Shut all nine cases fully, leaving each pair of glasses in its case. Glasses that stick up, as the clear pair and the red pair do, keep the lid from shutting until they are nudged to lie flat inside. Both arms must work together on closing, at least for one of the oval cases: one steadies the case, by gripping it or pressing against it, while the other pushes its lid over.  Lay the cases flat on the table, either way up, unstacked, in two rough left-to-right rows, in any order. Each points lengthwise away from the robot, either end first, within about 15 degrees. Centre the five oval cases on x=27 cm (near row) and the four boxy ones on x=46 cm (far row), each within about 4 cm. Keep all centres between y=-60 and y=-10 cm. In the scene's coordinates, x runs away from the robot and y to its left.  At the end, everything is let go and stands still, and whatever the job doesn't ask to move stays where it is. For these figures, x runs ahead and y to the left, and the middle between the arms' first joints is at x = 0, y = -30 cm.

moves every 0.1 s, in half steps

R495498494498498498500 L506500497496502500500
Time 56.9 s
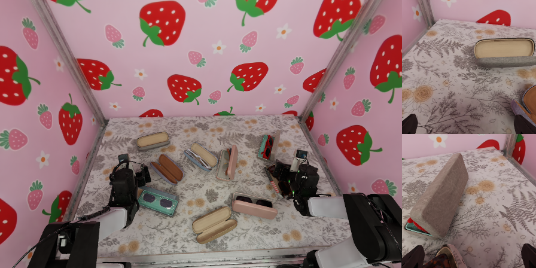C549 R602684368515539591598504482096 L432679355476541588596499527096

R491496491497494494500 L512500495492504501500
R478492476491488487500 L529502487482510504500
R462486461488480477500 L545498484474516506500
R447482449481472470494 L562496480465522509493
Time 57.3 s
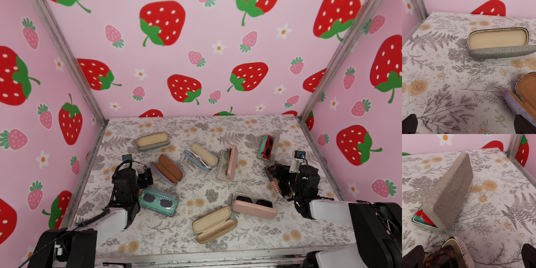C549 R598681365511540591599498488095 L436679353480547586598502521095

R440488439477468464494 L568498474457524510493
R443498431470468459489 L569510464449524513486
R445510425466470455491 L566520454443524513490
R449516422464470453487 L564526448441526515486
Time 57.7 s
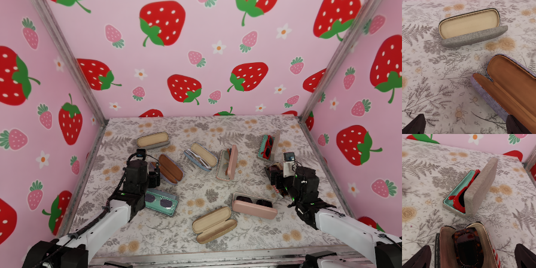C549 R587676356502545589598481508081 L449677351490562578599508506079

R453514422463472451491 L563524446441528513490
R457504426465472451488 L563522446443532511485
R458490432469472451492 L565524444443534509490
R460486431471472450488 L569526441442538507486
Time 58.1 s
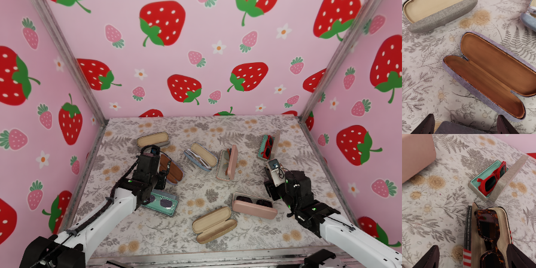C549 R576675346496557582588464530065 L459677346497578563599513489060

R461488429471472450491 L571524439444540505490
R463488427471474450487 L573520439446542501485
R467486429473474450491 L573518439450542499490
R469486428476474452488 L575516439451544494486
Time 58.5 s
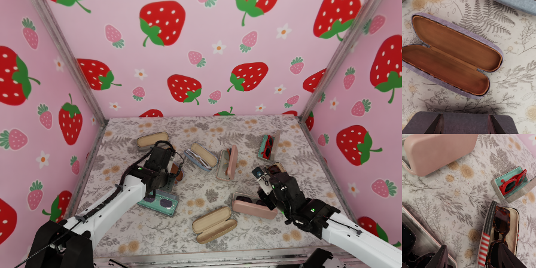C549 R565672335494567574572452550048 L471679341508590544594508467042

R472492430478472454492 L575514439455546490490
R471504428480468456487 L577512441457546486489
R470510430482464459491 L579508441458548482494
R466512433485460463491 L581506440460548480492
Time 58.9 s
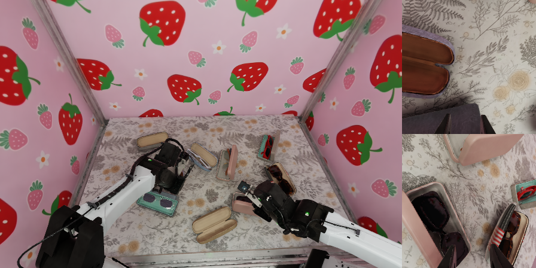C549 R557673324492576565550447568033 L482680336521595524585494448028

R462510435487458467495 L581504440460550480495
R458508438489456469493 L583502440460550478492
R454508438489456471495 L583500440460550478494
R452508438489454473493 L581498436460550478492
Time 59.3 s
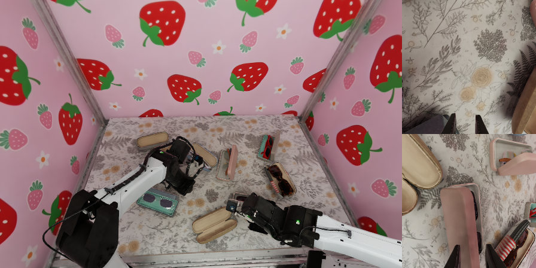C549 R548676314488581557524446581024 L494681332534594504570478432018

R450508436488454475495 L580496434460550478494
R450508434488452475493 L576494435460548478492
R448508434486452475500 L572494435460546478495
R448508434485452473493 L557494441464538481494
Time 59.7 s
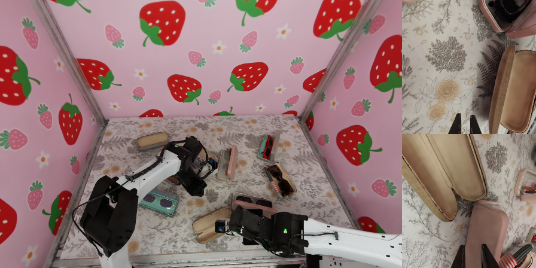C549 R538678304483586549497450587016 L506682327541589483551462423008

R452508440488456475500 L541492446468530485500
R467506451490464481500 L526490453475522490500
R476504458490470483500 L514490461479514494500
R483502465493474485500 L507490467482508496500
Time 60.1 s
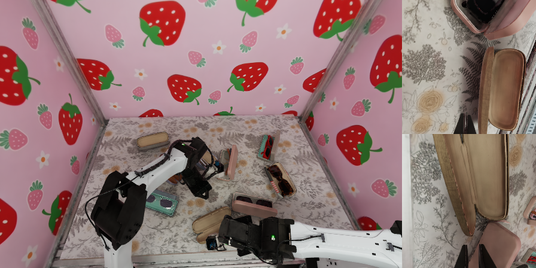C549 R532680297482589541478456587012 L510681324543586474542455421002

R479500468493476485500 L503494470484506497500
R483502469493478487500 L504494474486504499500
R490500475495482486500 L504494476486504499500
R492500477495484488493 L504494476486504499500
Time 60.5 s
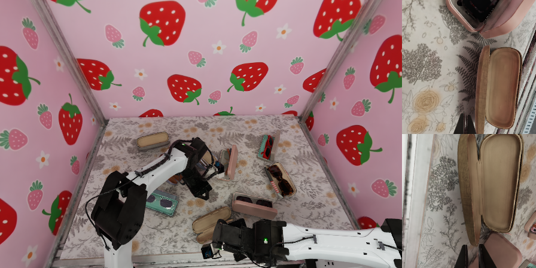C549 R528681293482591537469459586009 L511681323544585471540453422002

R492498479497484488493 L502496480488504499500
R492498481497486488500 L501498484490502501500
R494498480497486488505 L499498490
R496498482497488490505 L500498496
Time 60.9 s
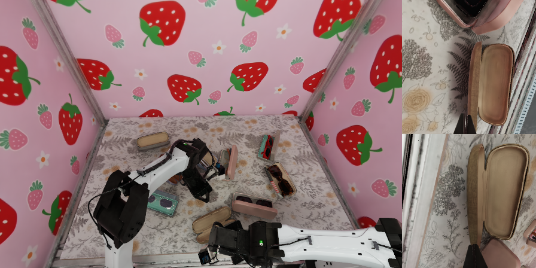C549 R526681291482592535463461584001 L511681321543584467540449424002

R501498486497490492500
R505496489497494492500
R505496491497496492500
R505496493499496492500
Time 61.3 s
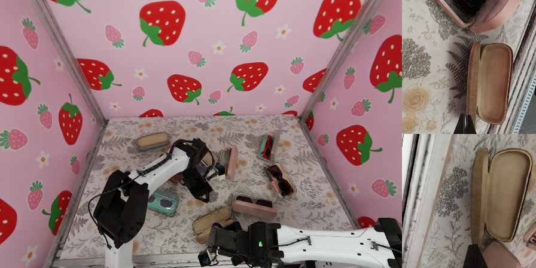C549 R525681291482592534461462584001 L511680320543584466540449424002

R505496493499496494500
R506496495499496494500
R506498497
hold
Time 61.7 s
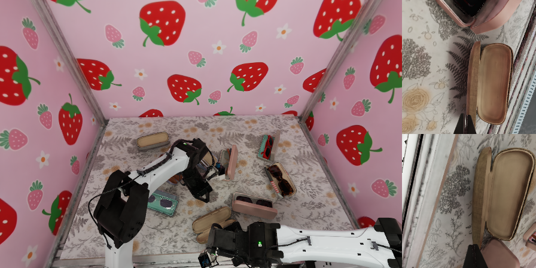C549 R526681290484593533459463583001 L511680321543584466540449424002

hold
hold
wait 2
R498508498 L500508500
R496514498 L502516498
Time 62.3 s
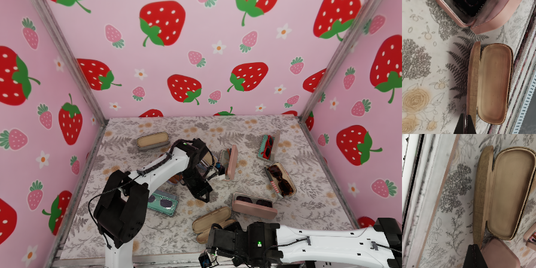C549 R526681290485593533458463583001 L511680321543584466540449424002

R494534499500502502500 L503536494502502500500
R494554499500504502500 L503558488
R494570503 L504576480
R494574505500506502500 L506582481498502502500
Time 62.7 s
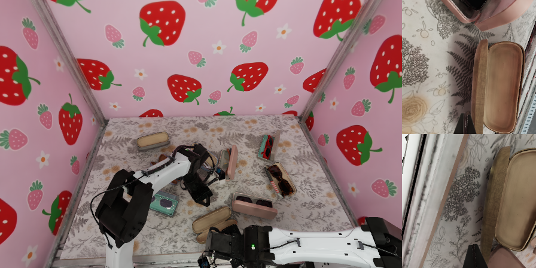C549 R526688289487594533457465583001 L511688318543584465538449423002

R487558513500506504500 L509572485
R484546520501506506500 L511560487
R482524528501506508500 L507542489
R487512531501504506500 L505532491
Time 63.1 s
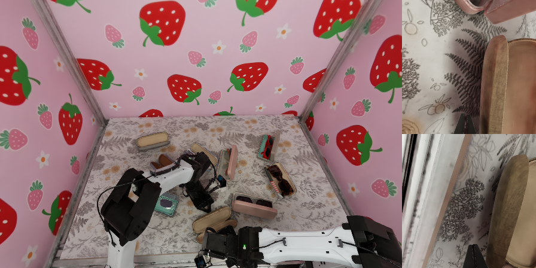C549 R523694291486593533459464584001 L513696316542584465537449422002

R489496533 L502522496
R487486533 L500516496
R483478536 L495512494
R483476536 L495512492
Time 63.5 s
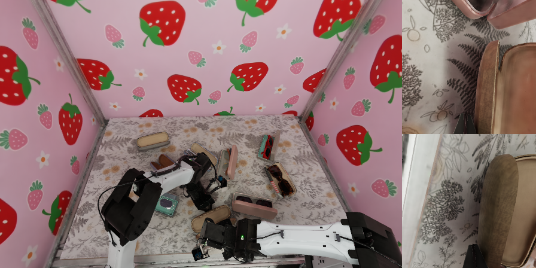C549 R521692296484593533460464584001 L514697317543584467536450421002

R487482537 L493512491
R487488537 L493512489
R488492539 L493510491
R487496537 L495506492
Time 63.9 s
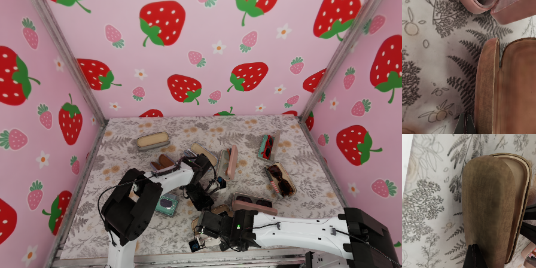C549 R518690301485593533460464584001 L513698316543584466538449422002

R489500535 L498502496
R489502533
R491504529
R490502525
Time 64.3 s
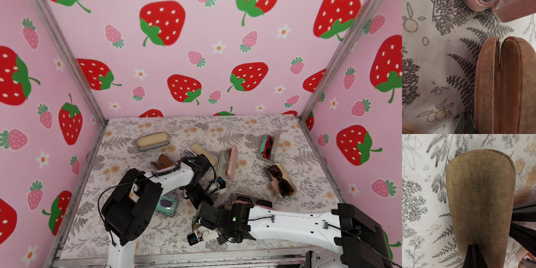C549 R517690305486593533459464584001 L513698316543584466538449423002

R492502519 L500498502
R491500515 L498498504
R491500517 L493496515
R490502521 L488494525
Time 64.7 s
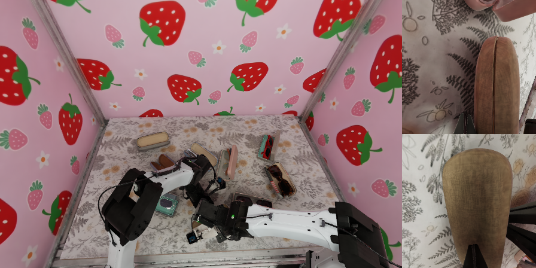C549 R517691306486594532458465584001 L513699316542584465539449423002

R486502527 L484490540
R485502530 L479482552
R492484523 L478466550506502497500
R499468516 L478454542506504497500
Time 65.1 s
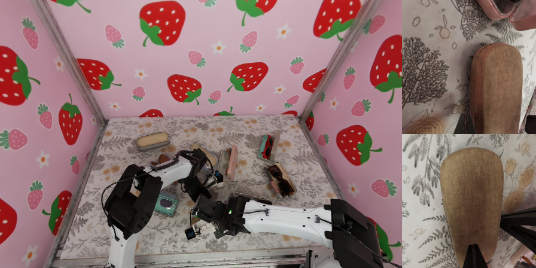C549 R515690309486594533459465584001 L511697322543584466539449424002

R516446503 L486452519512504501500
R533426491 L491454507518504504500
R537426489 L492460499519504506500
R547428484 L499460490531502507508
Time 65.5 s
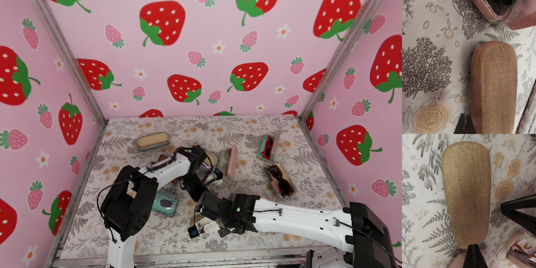C549 R518682308484593533459464584001 L510693323541586470539453421003

R552442481 L505468486537500509508
R554454479 L505476488537498509505
R554470477 L510478501543496506529
R552486477 L511480511543492506529
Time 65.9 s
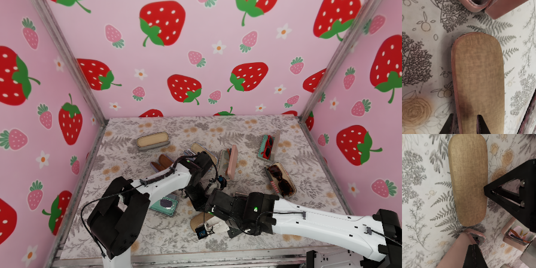C549 R524674306483593533459463583001 L510692317535592481539467414030

R550498477 L509482511543492504516
R545502482 L511478515538492503500
R535502487 L510478517536492501540
R529502489 L510478519536492501540
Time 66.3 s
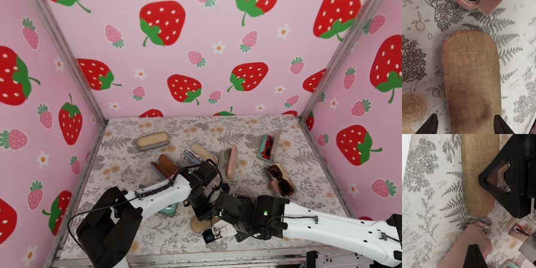C549 R529673303484593533458464583001 L511692314531595493540480411066

R527504491 L509478515534494501523
R525504492 L511476515534494501500
R522504494 L510474517532494499500
R518502494 L510474517530494499500
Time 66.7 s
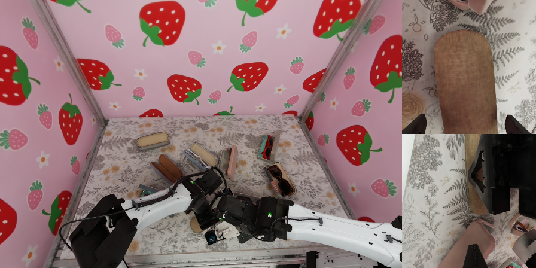C549 R530673303484593532458464583001 L512693312528596502540490409079

R514502497 L506474522524494498500
R514504497 L506476524520494496500
R514502499 L504476526516494495500
R514504499 L504476522514494495500
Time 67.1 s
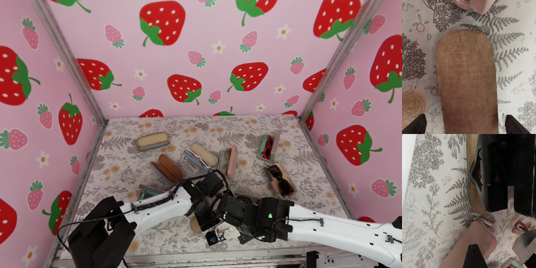C549 R531673302484593532459464584001 L512693312526596507541495409079

R510502499 L504474520511496493500
R504500502 L506474518511496493500
L505478516509498493500
L503488512506498497500
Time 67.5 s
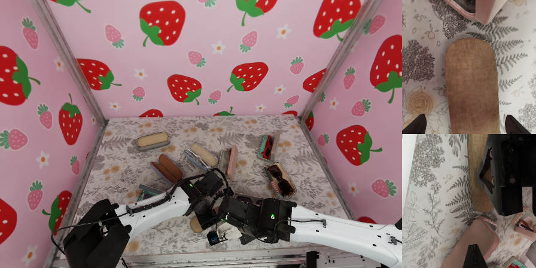C549 R532673302485593533460464584001 L513690314529595512542498409079

L501496508
hold
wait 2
R508500503500502500500
R514498505500506502500
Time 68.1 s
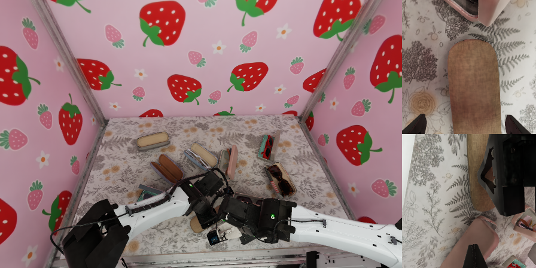C549 R532673302485593533460464584001 L513690314529595513542499409079

R532494515501514506500
R546490524501522508500
R565486534499530512509 L504504496500496500500
R574484535499534512509 L503510492500494500500
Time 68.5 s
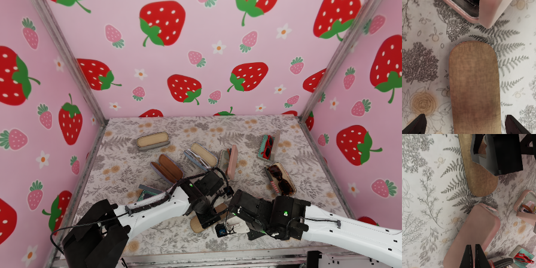C549 R538672305484592535469462587005 L513689314529595513543499410079

R578486535497534512516 L503526488500488500500
R575486531497534512512 L506544481500486500500
R575490531495532514518 L502562482498488500500
R575490529495532514513 L501570486498490502500
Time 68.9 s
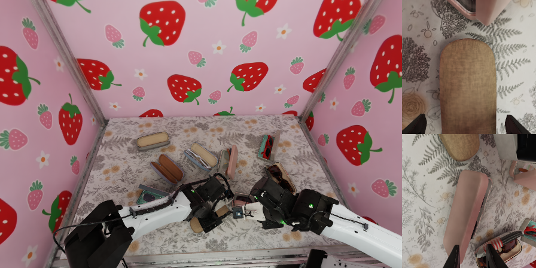C549 R555669313487591540495459591030 L514694312528595514548499412079

R573490529493530515518 L500560496500494500500
R569490528495528514512 L502546498
R567494528495526514518 L502528498
R567498528495524516513 L502518498
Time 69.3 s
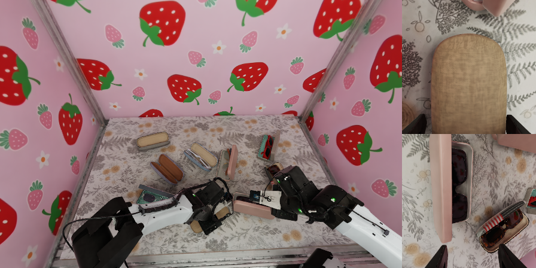C549 R569667319490590543518459590054 L514699313529595515550499413079

R567500530495522516519 L497516494500500502460
R563502530498522518513 L495518492498500502460
R559500533500520520518 L493518491498500504477
R558498537502520522512 L493518491498500504479
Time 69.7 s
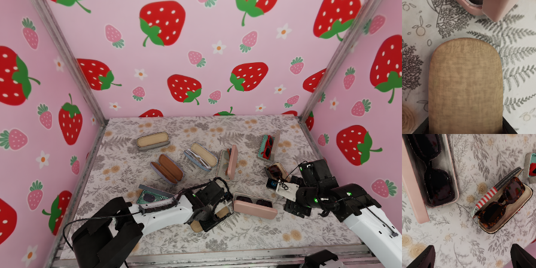C549 R583667323493590542539464585078 L515699313529594516550499413060

R556494543504518522518 L493510491498500504479
R557494547506518522513 L493504491498500502479
R553494549506516522508 L493486491498498502490
R553488551508518521500 L493468493496494504490
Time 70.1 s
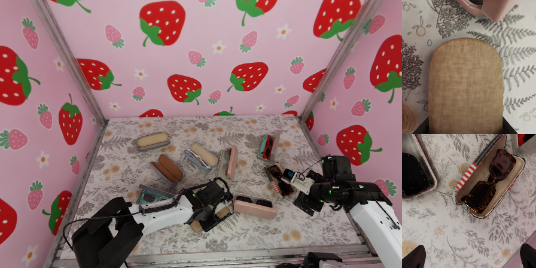C549 R596669327493591541556469577094 L515699313529594516550499414060

R541482550512512519500 L496450496496484504490
R531476549514508517500 L498432502496474504490
R514474541515502513500 L505428514498460500490
R501476534513496509500 L506430520500450500490
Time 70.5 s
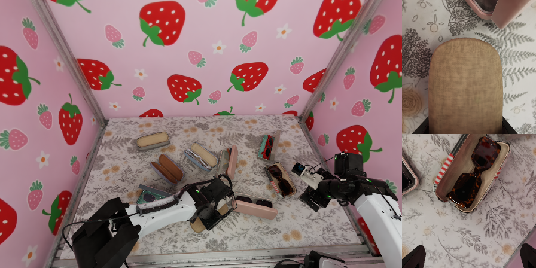C549 R602670330492590543565472571094 L515694312524596515559498419060

R494478527513494507500 L504446526500444500490
R494478525511494505500 L501460530498442502490
R494478525511494505500 L501478536498440504490
R494480523510494503500 L502492540498438504490
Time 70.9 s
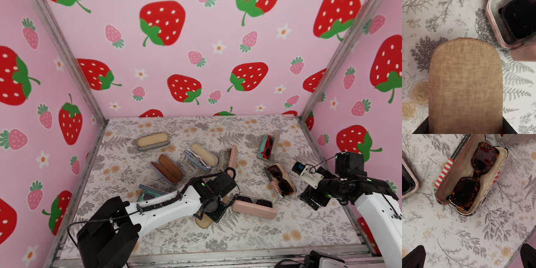C549 R602668332490589544564472571094 L517688318518596522580498440060

R496482520508496503500 L502502540500438504490
R497490512506496501500 L502504542502438502490
R499496506 L504506542506438501490
L504508544508438499490
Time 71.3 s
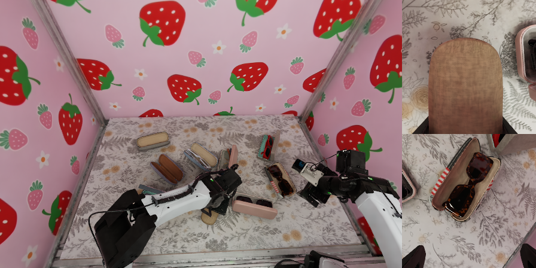C549 R601667334488587547563470572094 L518691323510596526594499466060

L504512542510438499490
L504512542510440499490
L503520536510448499490
L503524530508458501490
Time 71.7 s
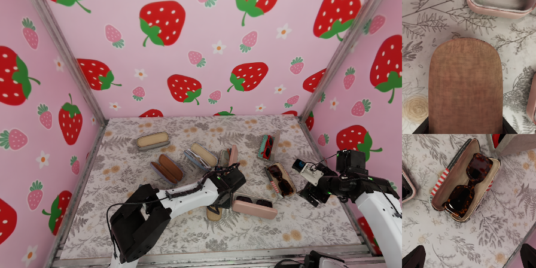C549 R601667334488587547563470572094 L519695328502596529600500492060

L500518522508470501490
L502514518508482499504
L503510516508488499500
L501514514506492499500
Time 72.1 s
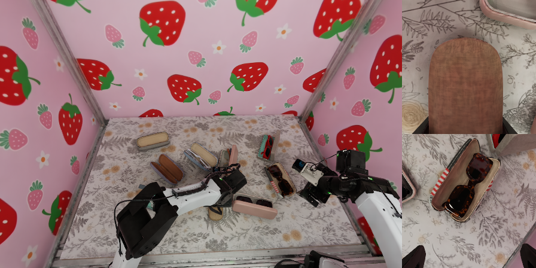C549 R601667334488587547563470572094 L520698330500595531600499502060

L497516508504494504500
L495514507
L492516503
L492516503
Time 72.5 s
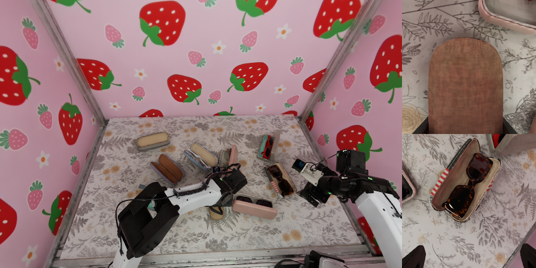C549 R601667334488587547563470572094 L520699331501595532600498503060

L490516501
L492516501501500506515
L494516499501500506515
L492508499501500506510
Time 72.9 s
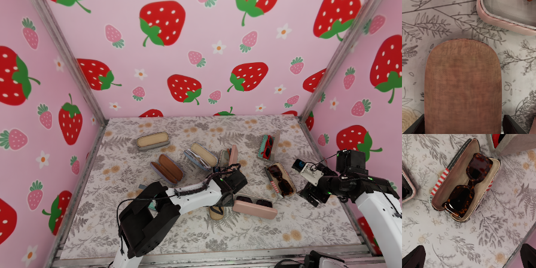C549 R601667334488587547563470572094 L521700331501595533600498503074

L490498497501500506500
L490492497501500506500
L490492497501500506500
L490494497501500506500
L490492497
L492492499
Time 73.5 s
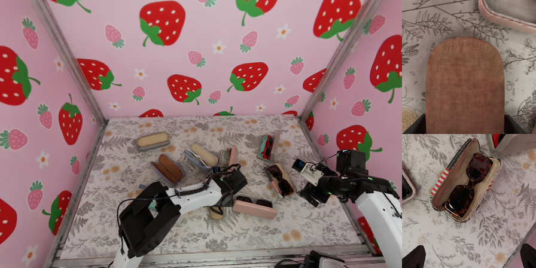C549 R601667334488587547563470572094 L520700331500595532600499503074

L492492499
L496492500
L500492502
L502492502
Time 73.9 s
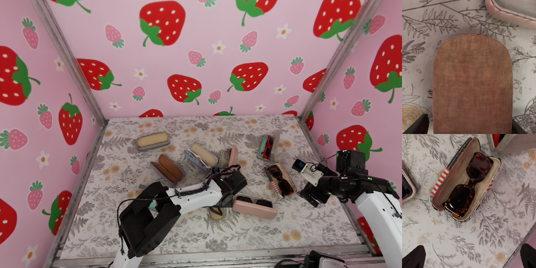C549 R601667334488587547563470572094 L519700330498595532600501503074

L504492504
L504492504
L504494502
L502496502
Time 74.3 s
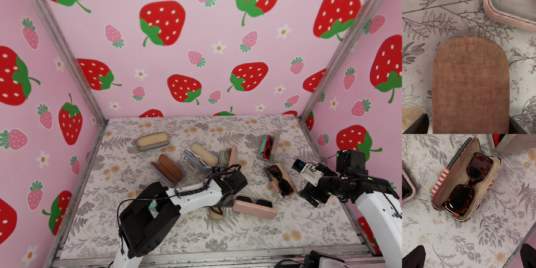C549 R601667334488587547563470572094 L519699331498595532600501503074

hold
hold
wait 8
R494500503 L500494500
R488500505 L500488500
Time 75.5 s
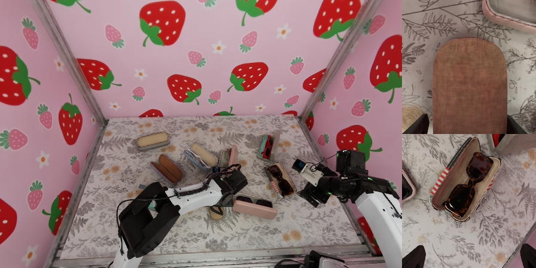C549 R601667334488587547563470572094 L520699331498594533600501503074

R467500513 L498466500
R450498521 L498448498
R430498530 L482428500500502496500
R427498537500508502500 L466422499497502492500
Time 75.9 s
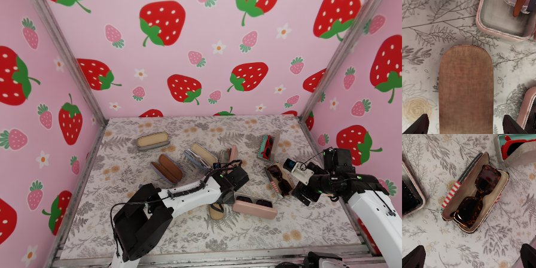C549 R592667335487588545560470575094 L520690331502594535600497503074

R453496532500510502500 L465448495496504496500
R459490536504512502500 L449464495493506495500
R458480542508512501500 L437478490489510493500
R450478543508508501500 L435484488487512491500
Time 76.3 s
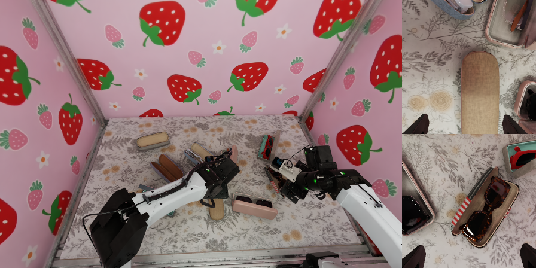C549 R584669337488589544560472575094 L512680332507593536600491503074

R446480545508508503500 L435470496491514485485
R446482543508510501500 L439466496492516483485
R446482543508510501500 L443472491492518483492
R442480543508508503500 L443472491492518483487
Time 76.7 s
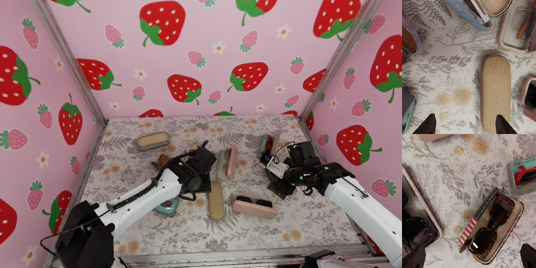C549 R575669341488589544560472575094 L501672333517592535598482501057

R442480545508508503500 L443472491492520481487
R444480543508508503500 L447476489490520481492
R436482546506508503500 L441480487490522481486
R430482547506508503500 L439486488490524479487
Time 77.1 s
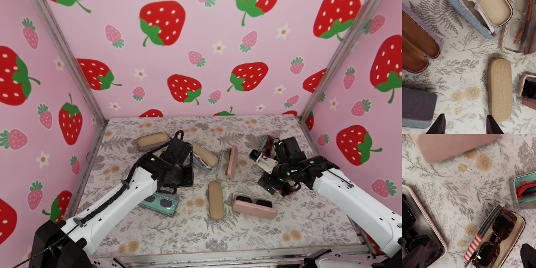C549 R566669345488589544561472574094 L489664335527590535596472497038

R442482542506508503500 L454498484490522483493
R435484540508508503500 L454508484492522481487
R430484543508508503500 L450516484494524478487
R412488548508506503500 L439524488494524474488
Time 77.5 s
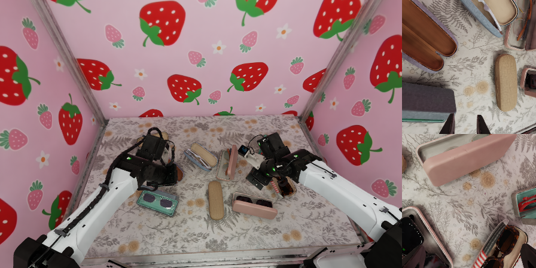C549 R556668349489589544561471574094 L477663335535588532593464495021

R408492551506506503500 L431524492497522472494
R410498550506506503500 L439524492499526472492
R412502550506508503500 L445522489499528470495
R412506548506508503500 L447518493501530470494
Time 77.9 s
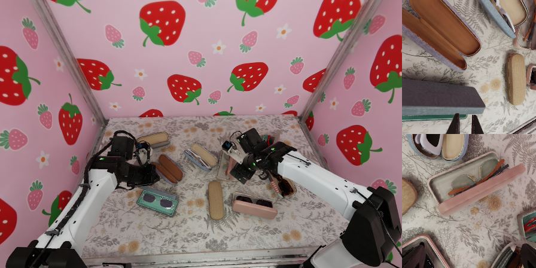C549 R543670355489589544561471574094 L462666335545584532589455492011

R410508546506508503500 L451522492499528468500
R410508546506506503500 L465522493499526470490
R410508544506506503500 L477512494502524474492
R410510544506506501500 L498498498504520480500
